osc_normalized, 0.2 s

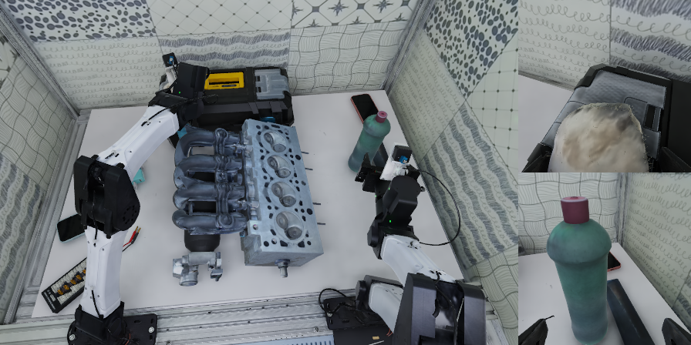R 331 -399 163, 95 -28 -17, -28 -96 0, 87. L 597 141 196, 81 33 -48, 37 -93 -2, 78. Camera -90 -45 826, 53 -3 -85, -8 -100 -1

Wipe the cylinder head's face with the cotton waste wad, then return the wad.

[0.000, 0.000, 0.000, 0.000, 0.000, 0.000, -1.00, 0.003, 0.003, -0.002, -0.001, -0.005, 0.007, -0.64]
